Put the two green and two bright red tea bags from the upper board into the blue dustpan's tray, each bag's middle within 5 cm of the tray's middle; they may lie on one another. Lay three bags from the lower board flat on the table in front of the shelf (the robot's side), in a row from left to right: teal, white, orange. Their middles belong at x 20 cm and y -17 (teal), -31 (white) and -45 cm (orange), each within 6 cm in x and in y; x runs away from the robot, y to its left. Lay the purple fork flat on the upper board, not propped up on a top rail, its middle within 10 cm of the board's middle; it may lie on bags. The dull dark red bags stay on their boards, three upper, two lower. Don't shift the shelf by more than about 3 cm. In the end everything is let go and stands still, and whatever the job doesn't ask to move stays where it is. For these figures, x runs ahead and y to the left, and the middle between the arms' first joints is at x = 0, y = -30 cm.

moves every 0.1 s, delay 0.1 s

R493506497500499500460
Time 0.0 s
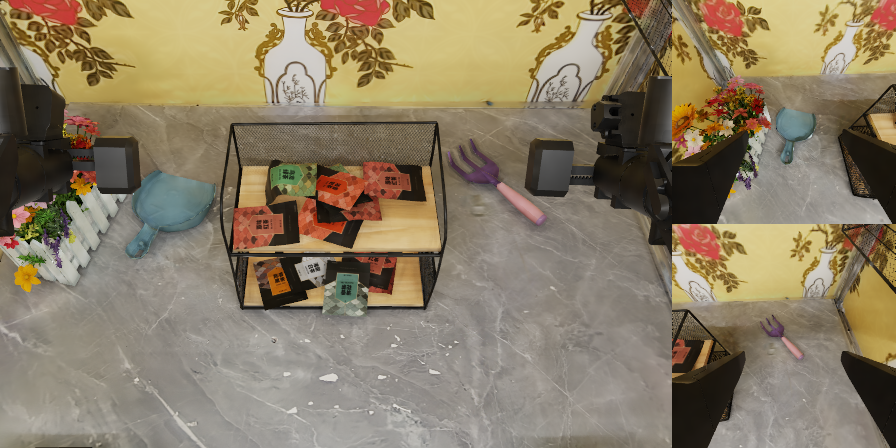C554 R580634372502562578600499499087 L425634372500563577600502498086

R487512494501497500460
R474522487502494500470
R466529483502492500491
R458537480502491500507
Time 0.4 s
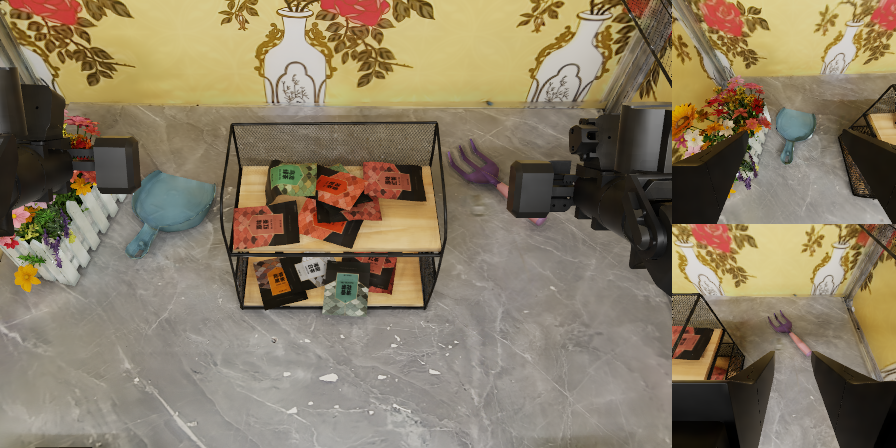C554 R570642368496561579600498507042 L425634372500563577600502498086

R455539478503491500500
R453540477503490500500
R453540477503490501500
R454540477503490501500
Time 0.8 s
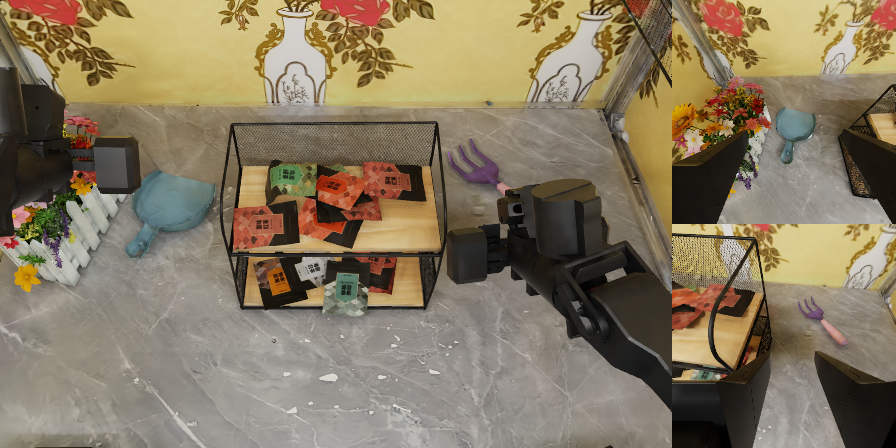C554 R551658358485558580598498520039 L425634372500563577600502498086

R453540477503490500500
R453540477503488500500
R453540477503487501500
R454540477503485501500
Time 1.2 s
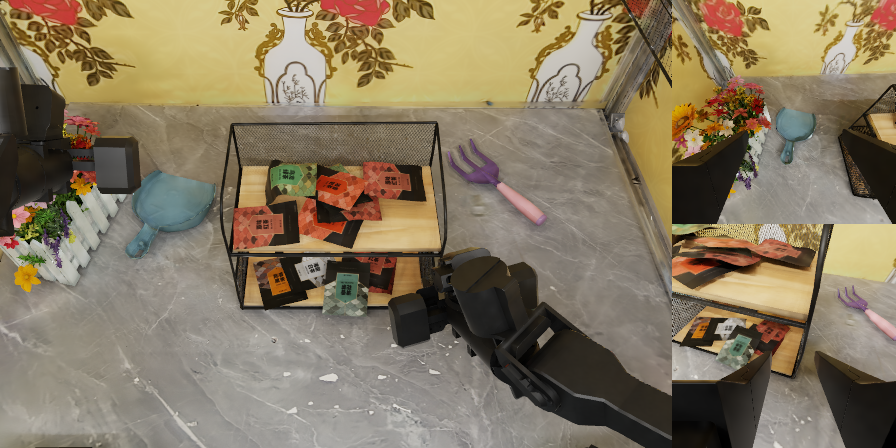C554 R532675349471555579593497536039 L425634372500563577600502498086

R453540477503484501500
R458536493502489500500
R462532507501495500500
R475519517
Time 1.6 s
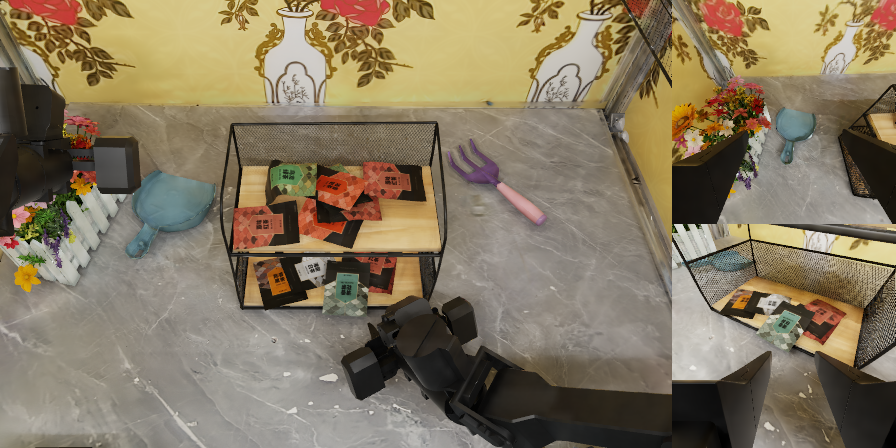C554 R516690345459553575587496550039 L425634372500563577600502498086

R485511519501501501500
R495504513
R498501504
hold
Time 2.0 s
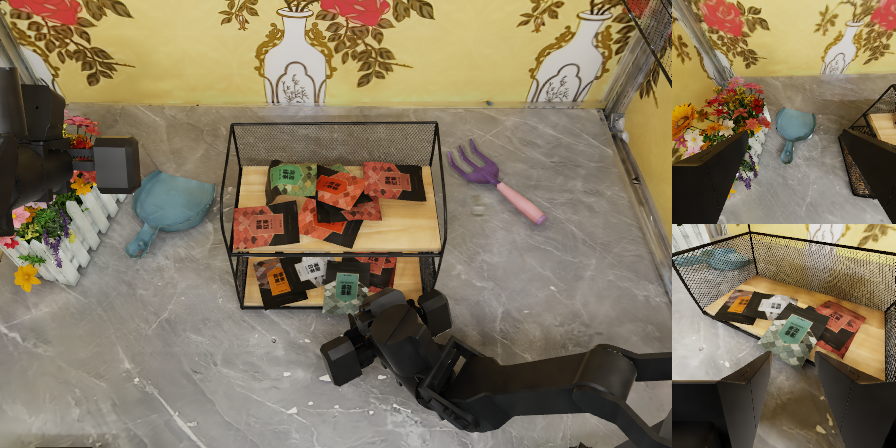C554 R512693349460552575587496549039 L425634372500563577600502498086

hold
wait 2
R495504508500501500473
R489507515500502502473
R486510520501502503486
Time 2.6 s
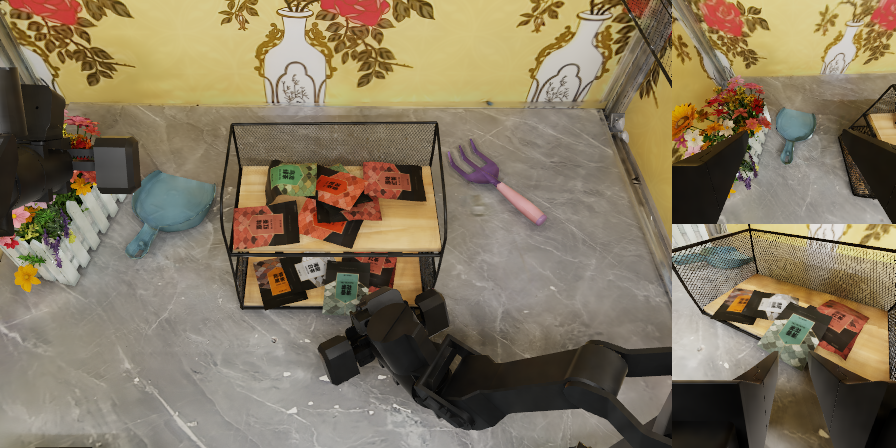C554 R511694351460552576587496549016 L425634372500563577600502498086

R485511520501502503507
R490511514
R495511508
R498511504
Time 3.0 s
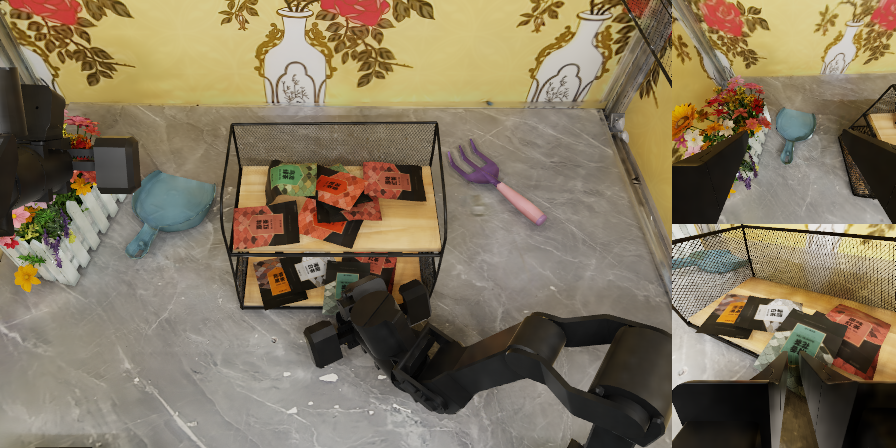C554 R506698358461550577588498547010 L425634372500563577600502498086

R498510504
R499506502
R500503500
R501507493499500498500
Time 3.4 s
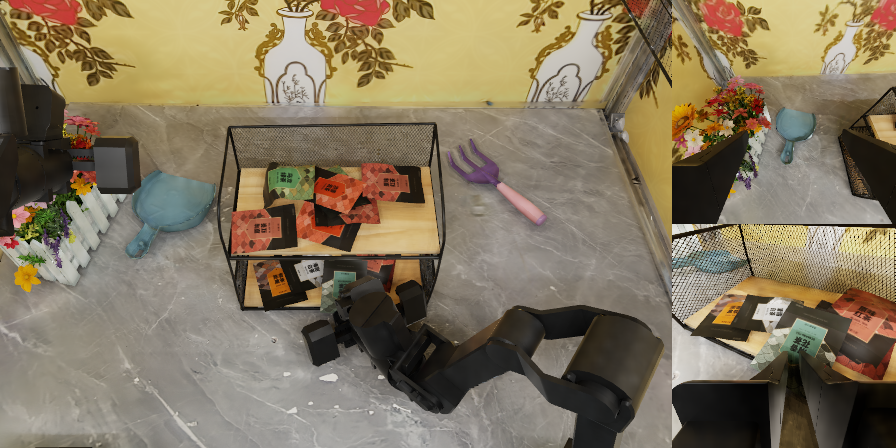C554 R505700359460549578589499546011 L425634372500563577600502498086

R501510486498500498500
R501513482496499498500
R502516481495498497500
R500513477494496496500
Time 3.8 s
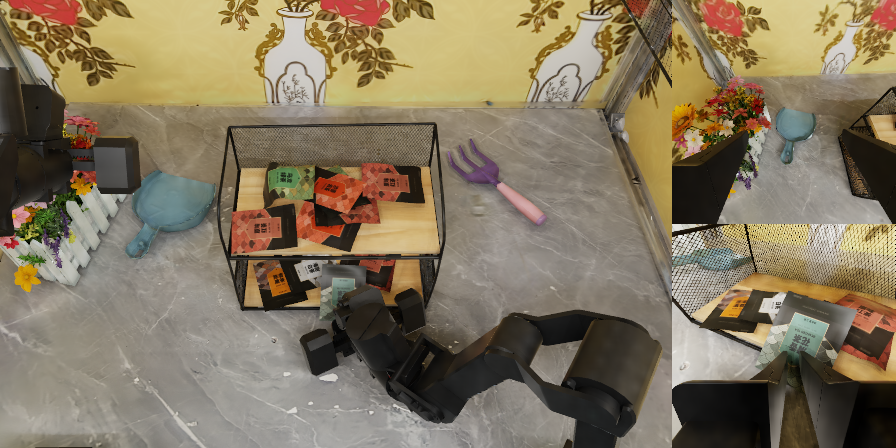C554 R505702355460551576588499547011 L425634372500563577600502498086

R497507474494495496500
R495503471493495496500
R496503469493495496500
R492502470493495496500
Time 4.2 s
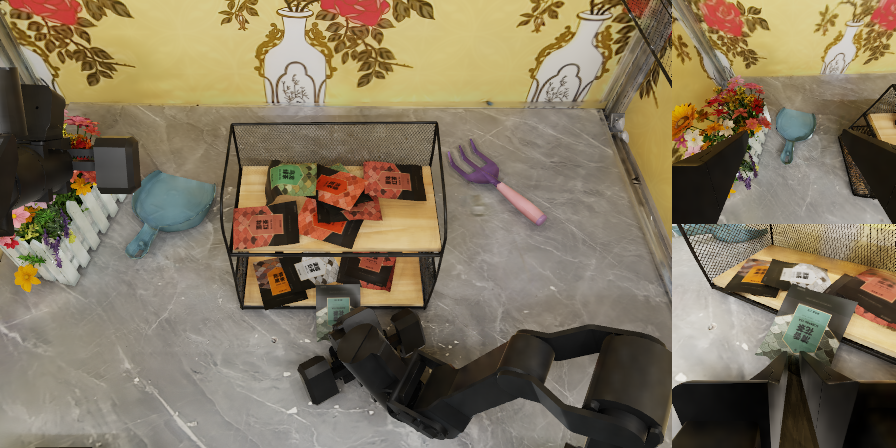C554 R504704345458559570585498552011 L425634372500563577600502498086

R489503472493495495500
R481503476494494495500
R475503480495494495500
R470502485496495496500
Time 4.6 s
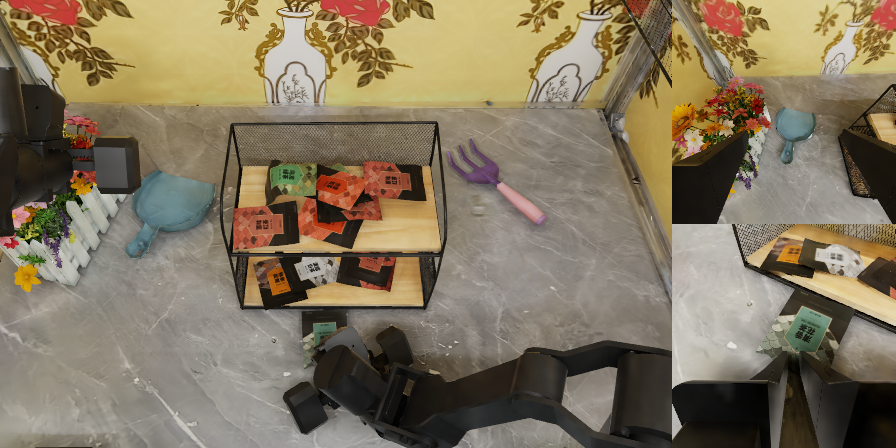C554 R498705335458566562581498558011 L425634372500563577600502498086

R468502490496496497500
R467503492496497497500
R467504492496498496500
R467503492496497496500
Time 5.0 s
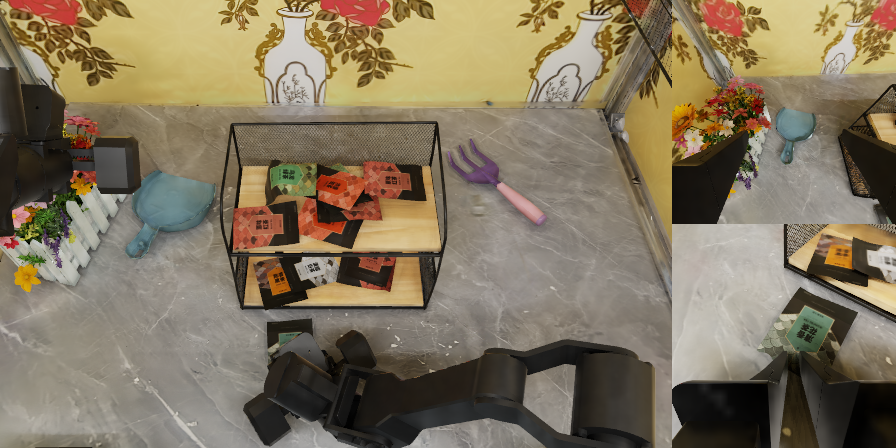C554 R484705331457571557578498562011 L425634372500563577600502498086

R467503492496496497500
R472504493496495497500
R476504493497495497500
R489495493499497499500
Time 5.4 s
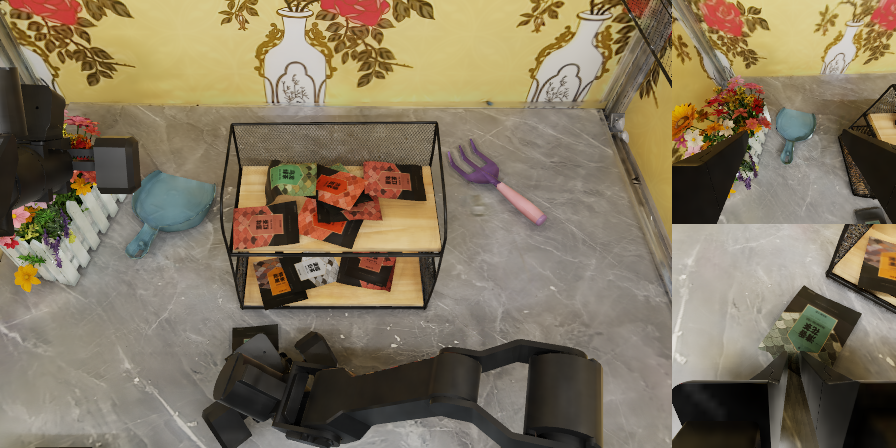C554 R471705329457575551575498566011 L425634372500563577600502498086

R500485493
R506480494501499500500
R505476495502500501500
R503486497
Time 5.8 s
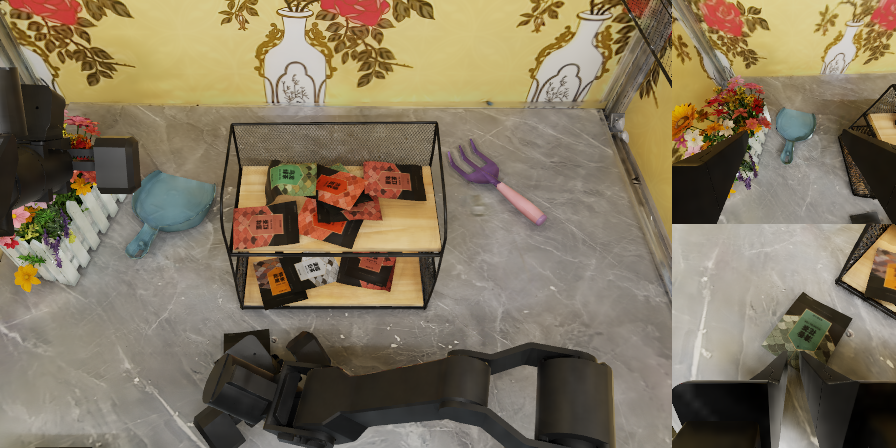C554 R471700326456575550573498568011 L425634372500563577600502498086

R501496499
hold
hold
hold
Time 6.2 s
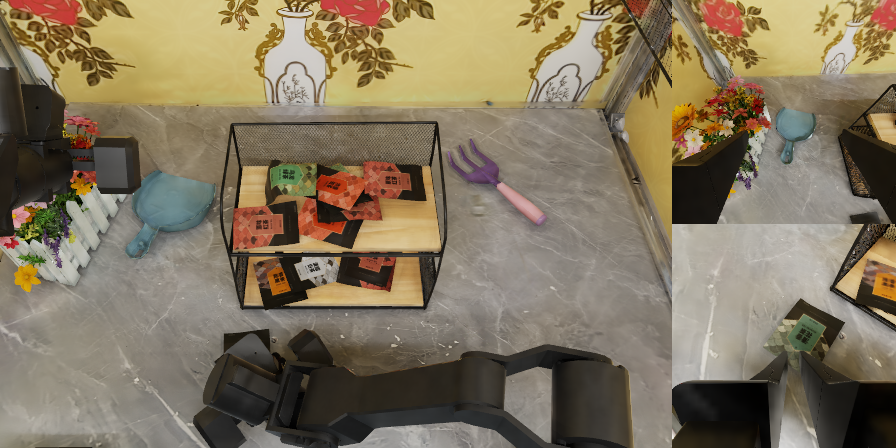C554 R471697325456574550573497568011 L425634372500563577600502498086

hold
R505499506502501502540
R511499513504503503540
R523499526507503506540
R531498534511502507523
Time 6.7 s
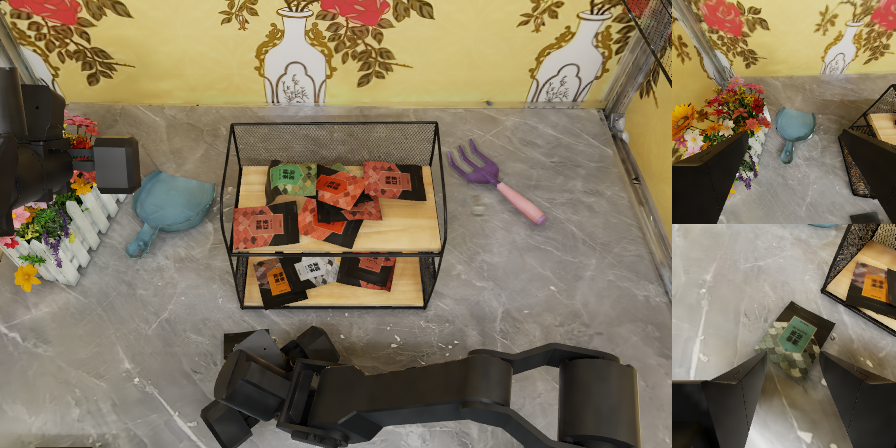C554 R475697329455571554575498566054 L425634372500563577600502498086

R538497542513505509509
R541496546514507511500
R540496544513509511500
R536496539512510509500
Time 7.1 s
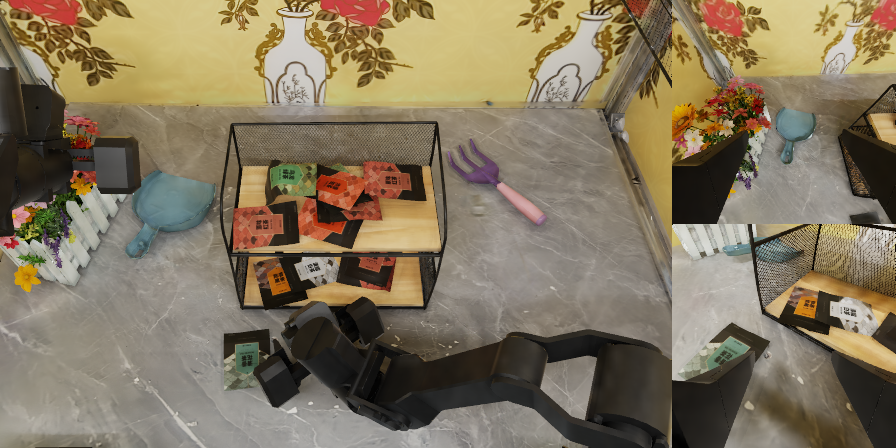C554 R492695348451551571581497558070 L425634372500563577600502498086

R525497528509507506500
R519499521506506504500
R508500509503502502500
R502500502
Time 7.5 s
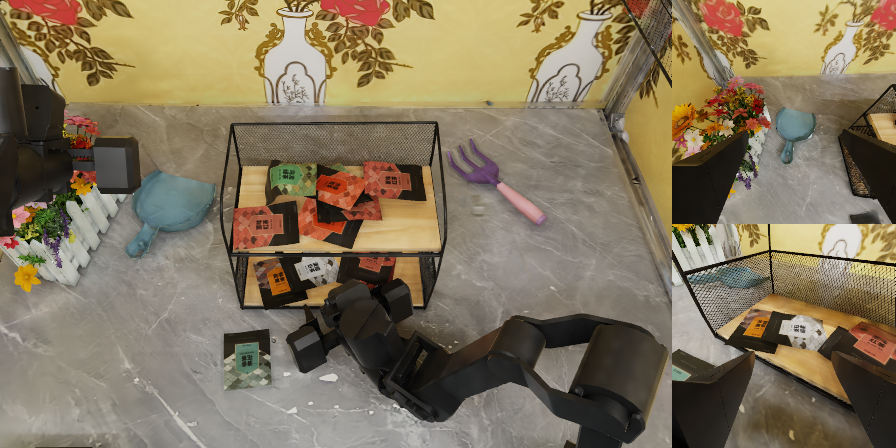C554 R499694357454541579586497551070 L425634372500563577600502498086

hold
hold
hold
hold
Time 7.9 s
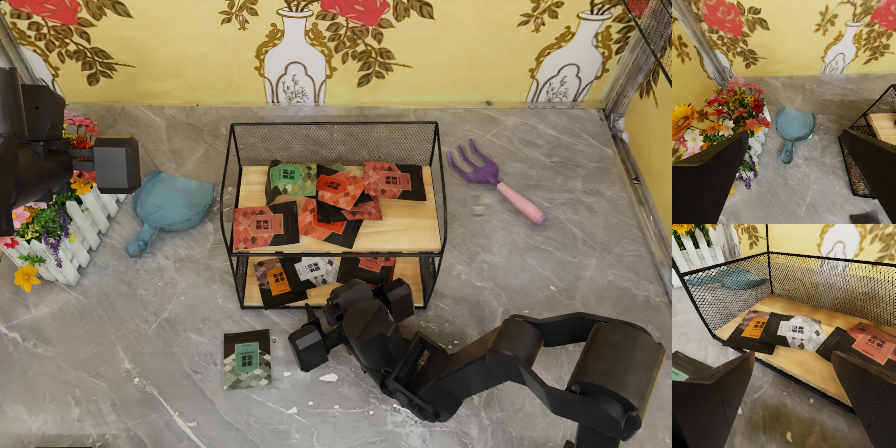C554 R499694357454541579586498552070 L425634372500563577600502498086

R496503508501501501500
R492505515
R487507523502501502495
R485509526503501501500
R489510518
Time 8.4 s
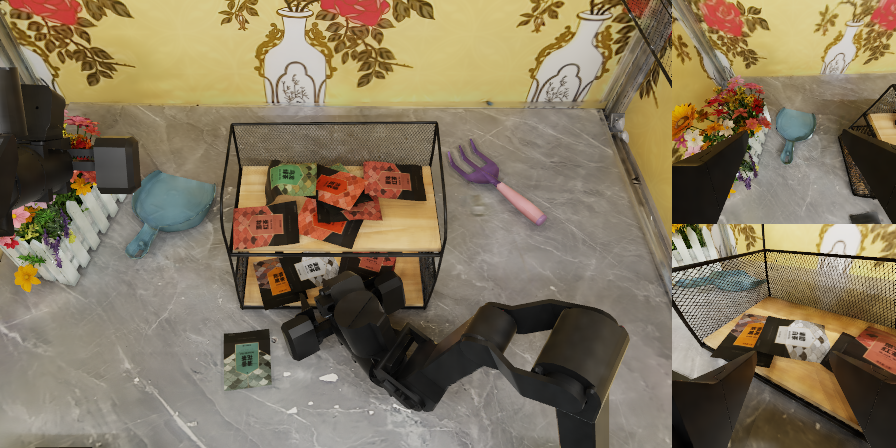C554 R496697363454539580586498550064 L425634372500563577600502498086

R495512508
R500513501
R501512499
R501510499
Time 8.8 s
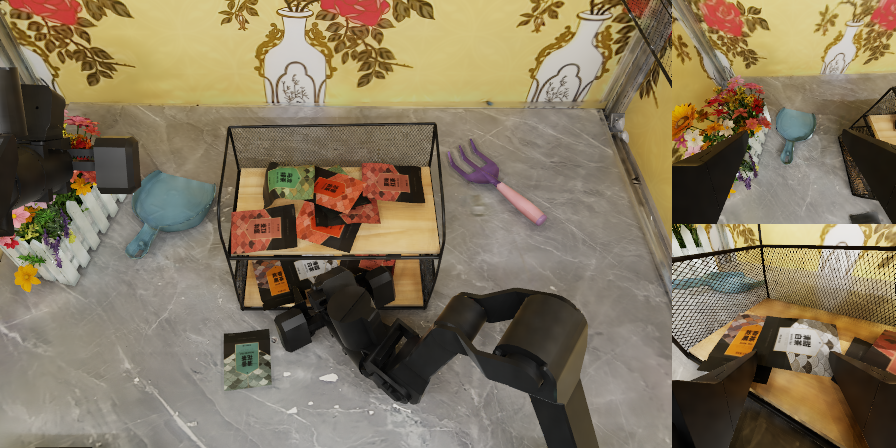C554 R493700367454535581587498550065 L425634372500563577600502498086

R502507499
R502506498499500499487
R502508497498500499487
R502509498498500498482
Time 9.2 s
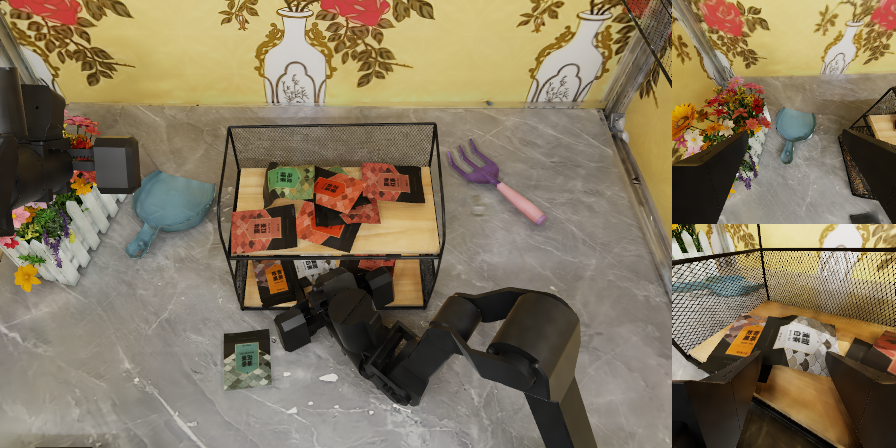C554 R493700367454534582587499550046 L425634372500563577600502498086

R502508498499500498492
R503507498499501498460
R501507496499499499468
R502507498499499498476
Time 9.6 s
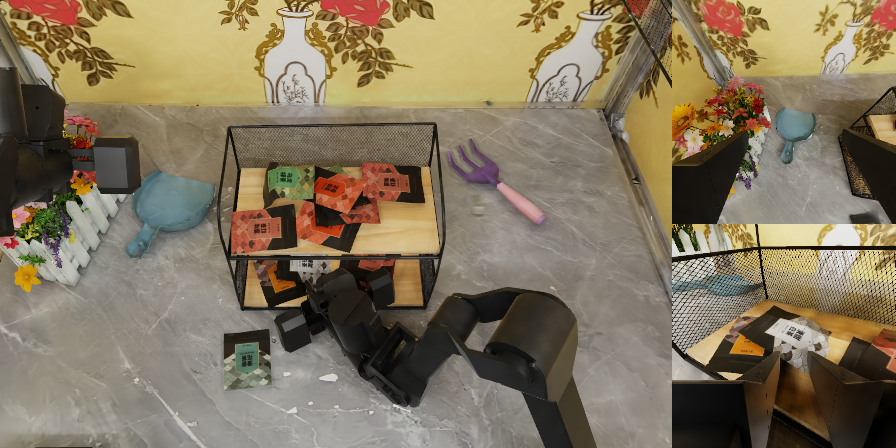C554 R493700367454533582587499549004 L425634372500563577600502498086

R502507498
R502507498
R502507498
R502506498
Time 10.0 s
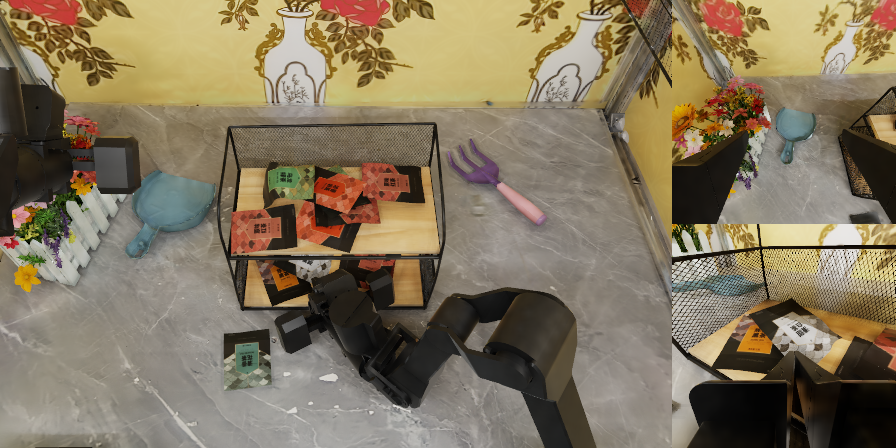C554 R493700367454533582587499550000 L425634372500563577600502498086

R500498500
R499490503
R506489491
R513490478
R517489469500498500500
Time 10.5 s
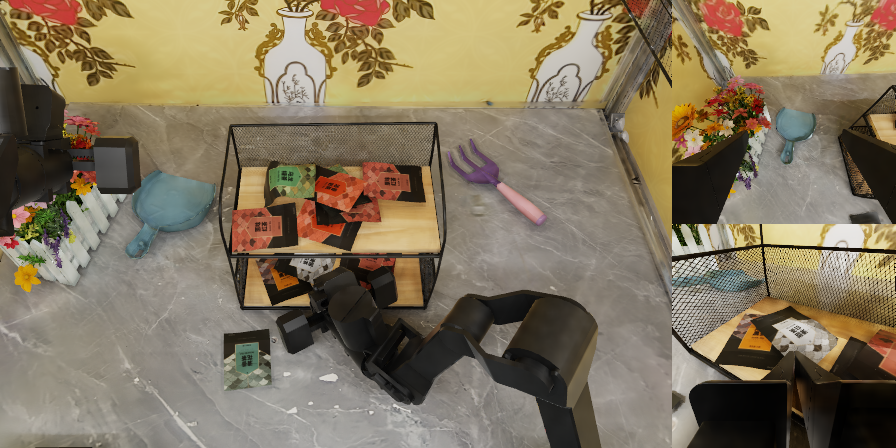C554 R495699364454537581586497551000 L425634372500563577600502498086

R518488468500497500500
R515488472500496500500
R512488478500496501500
R507493489
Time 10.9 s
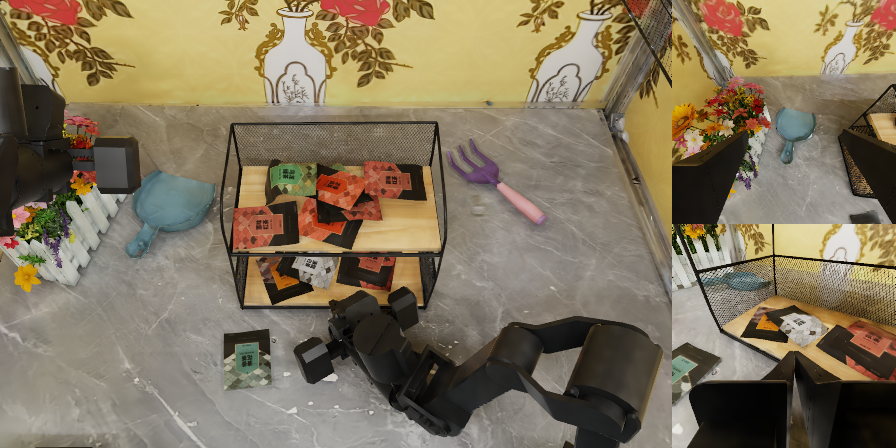C554 R501693352451537579584497554000 L425634372500563577600502498086

R502498496
hold
hold
hold
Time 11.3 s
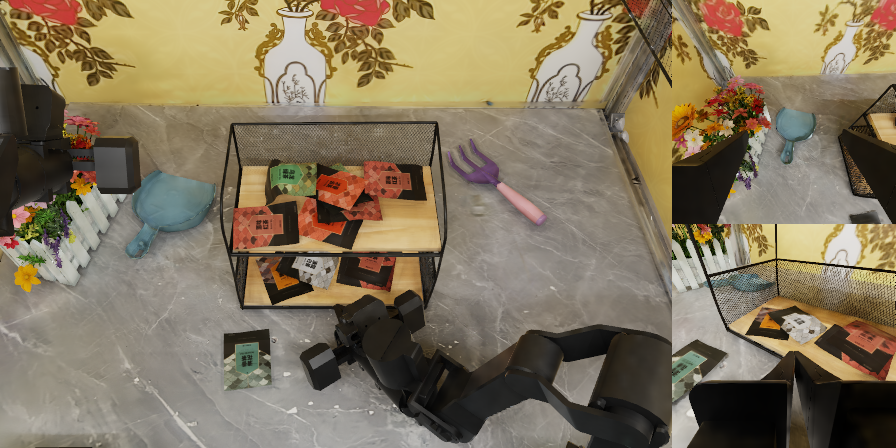C554 R502692350449537578583498555000 L425634372500563577600502498086

hold
R498502507500501499514
R496505514500502500507
R494508524500503500506
R493510529500503500500
R491509529500502500506
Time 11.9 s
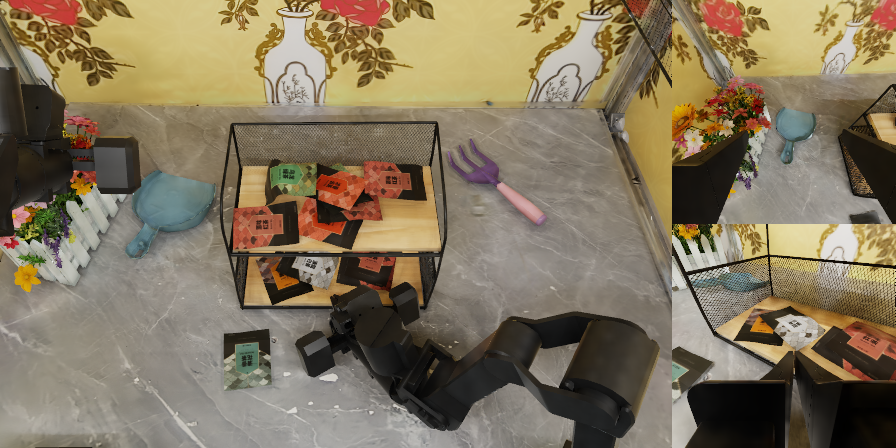C554 R500696359452537580585498552006 L425634372500563577600502498086

R490508525500502501500
R491508518
R493508514500500500505
R495510508500500500505
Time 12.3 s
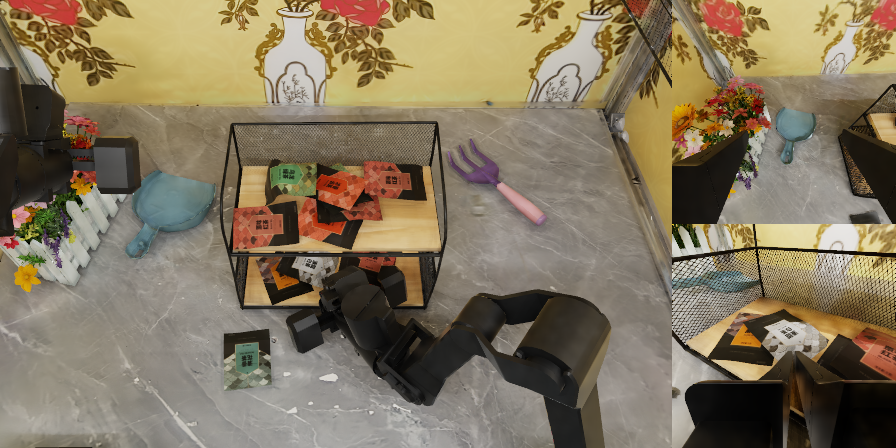C554 R497699367454537580586498550003 L425634372500563577600502498086

R497510505
R499506501
R500503500
R501502493498499498500
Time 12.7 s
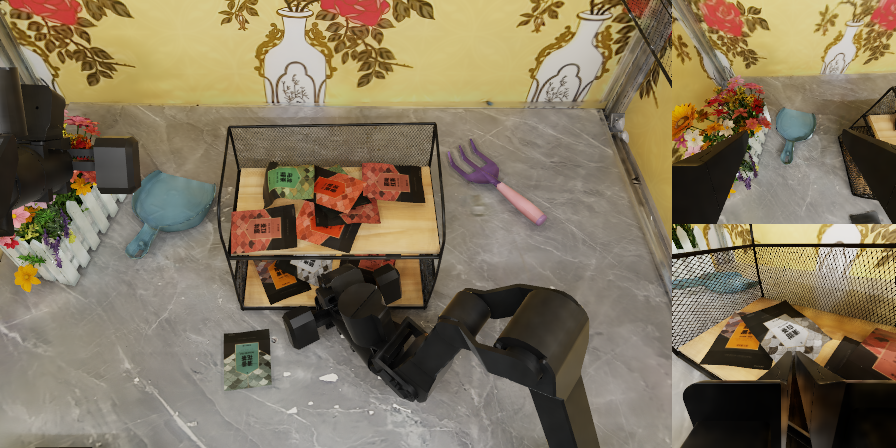C554 R496700368453535581586499550003 L425634372500563577600502498086

R501503486497499498500
R502504482496500497500
R502503481496500497500
R503499483496500497509
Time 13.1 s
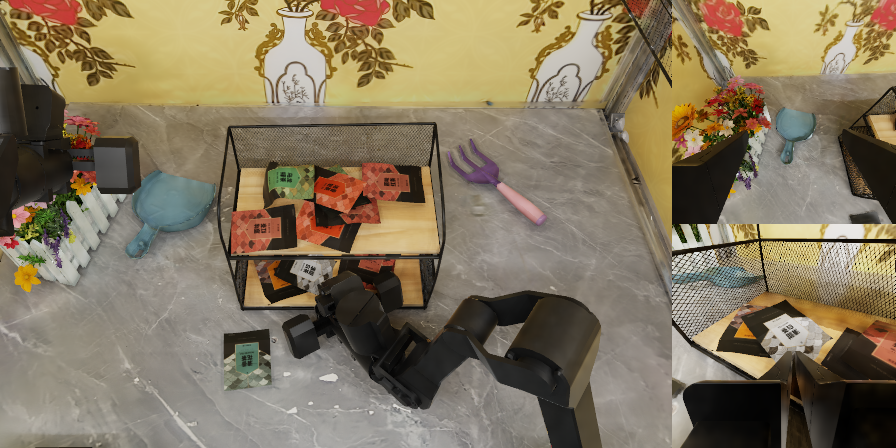C554 R497700362454540579586498551003 L425634372500563577600502498086

R503496484496500498509
R503489490497500498500
R502483495
R501488499
